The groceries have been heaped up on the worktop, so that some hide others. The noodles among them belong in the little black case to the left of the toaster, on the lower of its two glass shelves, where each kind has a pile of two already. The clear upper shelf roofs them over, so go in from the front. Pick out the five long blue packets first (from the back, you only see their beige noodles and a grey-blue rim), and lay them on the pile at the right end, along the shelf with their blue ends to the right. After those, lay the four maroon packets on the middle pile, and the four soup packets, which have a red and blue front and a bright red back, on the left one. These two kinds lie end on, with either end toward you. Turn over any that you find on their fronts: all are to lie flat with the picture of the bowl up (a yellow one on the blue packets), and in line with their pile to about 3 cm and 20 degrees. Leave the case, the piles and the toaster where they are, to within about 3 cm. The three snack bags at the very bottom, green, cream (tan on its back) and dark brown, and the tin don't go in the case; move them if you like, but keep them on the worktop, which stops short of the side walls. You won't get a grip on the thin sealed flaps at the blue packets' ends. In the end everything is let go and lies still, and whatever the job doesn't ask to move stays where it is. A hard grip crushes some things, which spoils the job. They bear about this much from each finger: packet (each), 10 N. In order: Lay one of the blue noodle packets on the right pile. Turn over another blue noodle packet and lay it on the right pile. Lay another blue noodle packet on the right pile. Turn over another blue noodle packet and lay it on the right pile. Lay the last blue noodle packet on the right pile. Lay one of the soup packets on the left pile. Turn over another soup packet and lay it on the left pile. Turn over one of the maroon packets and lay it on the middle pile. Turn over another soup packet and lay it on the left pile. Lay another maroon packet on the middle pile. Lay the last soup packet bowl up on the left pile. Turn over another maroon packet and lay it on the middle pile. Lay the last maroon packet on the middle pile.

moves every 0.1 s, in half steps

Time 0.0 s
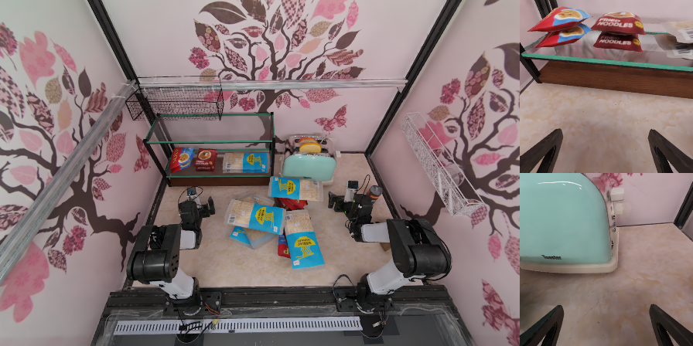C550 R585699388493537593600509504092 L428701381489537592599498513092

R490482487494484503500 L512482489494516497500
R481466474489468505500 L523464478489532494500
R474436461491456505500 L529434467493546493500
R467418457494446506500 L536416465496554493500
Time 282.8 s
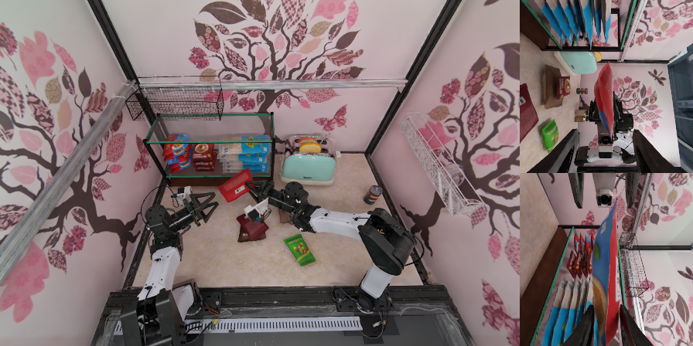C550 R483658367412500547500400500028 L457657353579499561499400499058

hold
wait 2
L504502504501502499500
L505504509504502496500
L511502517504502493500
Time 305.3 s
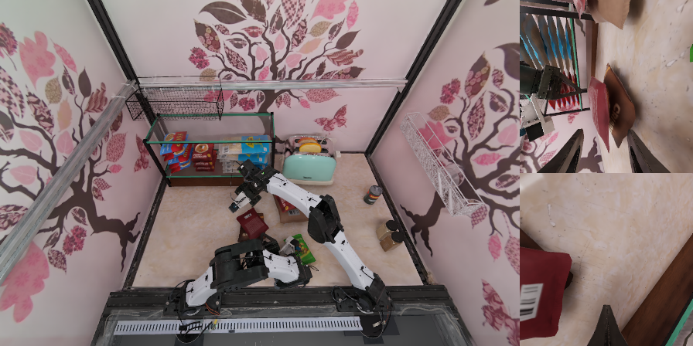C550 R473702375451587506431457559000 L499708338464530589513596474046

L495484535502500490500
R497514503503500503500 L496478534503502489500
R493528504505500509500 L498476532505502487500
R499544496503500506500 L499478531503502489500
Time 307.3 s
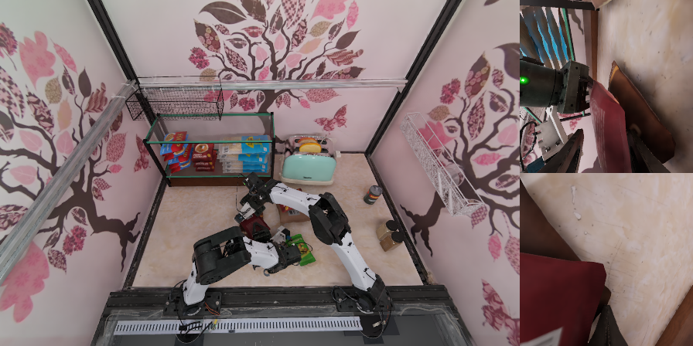C550 R477716370451587506431458559000 L492708349464530588509595471047

R499478490 L500486511502498490500
R499480490 L500486511502498490500
R502486493 L501488510500498492500
R501494499 L504490504502500493500
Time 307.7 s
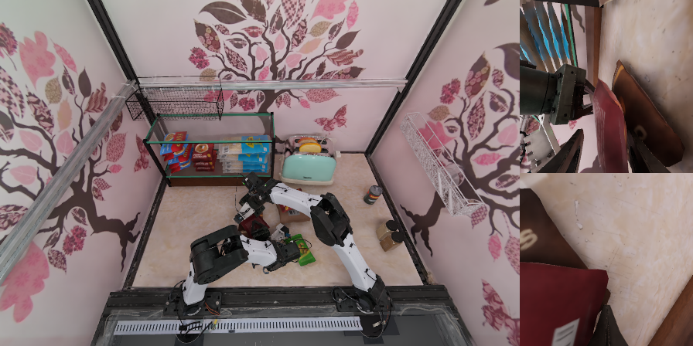C550 R477713369451587505431457558000 L491707350463531588511595472047

R503500503 L508496500
R503502506 L507498499
R501502504 L506498497
R500502506 L506498497
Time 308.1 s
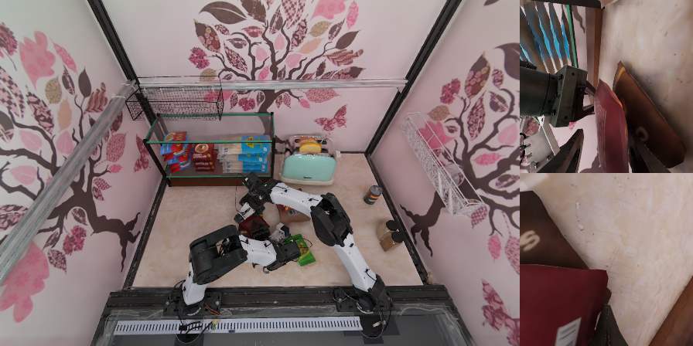C550 R477713368451587505431458559000 L491706350464531588512595472047

R500502506 L503498497
R500502506
R500502506
R500500506
R500500503
hold
L501498501500500500477
R500500500 L501496501501500499477
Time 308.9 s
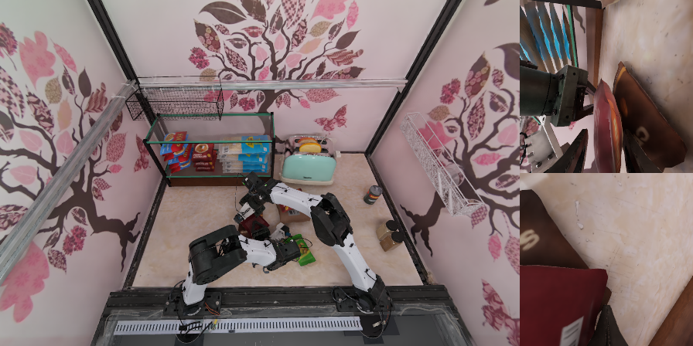C550 R477713368451587505431458559000 L491706350464531588513595472032

R515490519492504494500 L501494501501500499487
R529480536485508487500 L501494501
R543462545493512496500 L498486504502500496500
R563470537497514500500 L496478507502500493500
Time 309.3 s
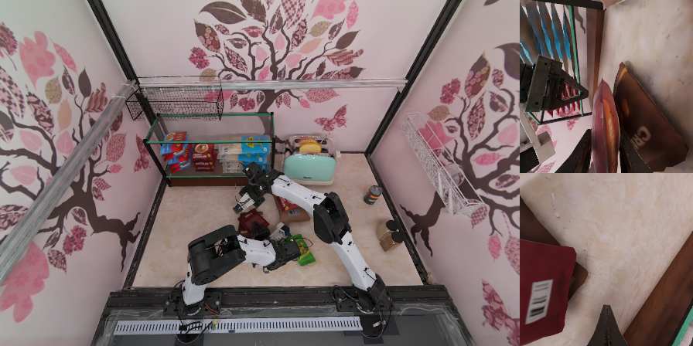C550 R479705375451587508434457561000 L491705350465532588514595472027

R575478517503514503500 L494472508502500490500
R545468509506508506500 L494478508502500493500
R539448509510508510500 L491488517505500487500
R548450507507510510500 L487496524506500483500
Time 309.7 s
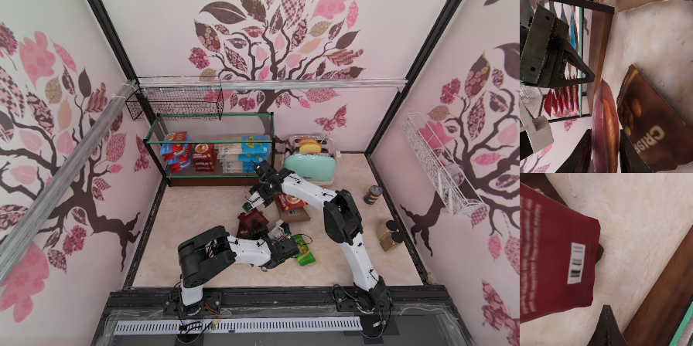C550 R489702376452587511437457565000 L490702351467533589520594473027

R574466496501514504500 L487496529509500478500
R585470496500516503500 L485488539513502471500
R584470495500514503500 L483484546518502466500
R581470492499514501500 L479480550519504465500
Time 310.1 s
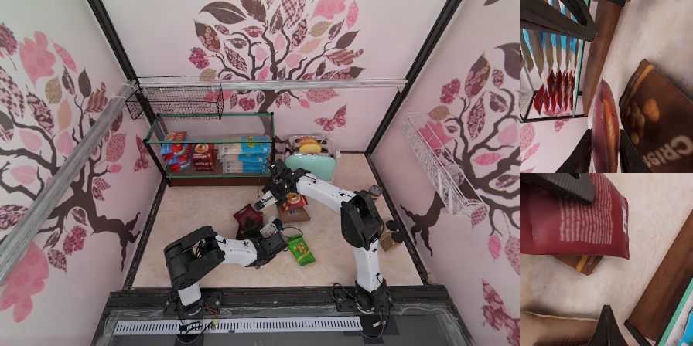C550 R503698374453587514443458570000 L484703355470533589531592476027

R581472489497514503500 L475472546516504473500
R582476485496514501500 L472464540512504483500
R584478481494512500500 L467460535509504489500
R582476482496512501500 L467462529507502496500
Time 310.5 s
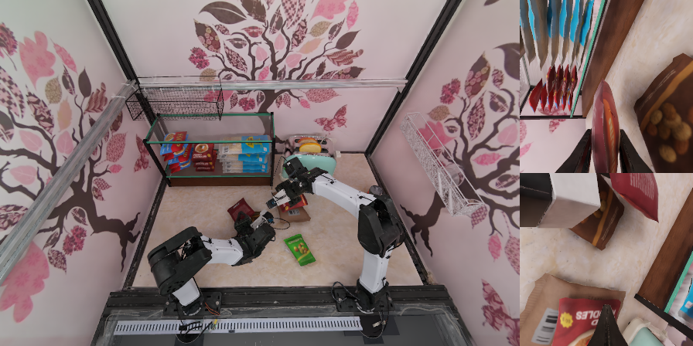C550 R514694373454587517448458575000 L477700359472532591537591480027

R584476481496512501500 L466468522504500502500
R581480481496510501500 L470472518504500504500
R580478485499510501500 L483480514516486462500
R579476488501508501500 L494488511529474417500
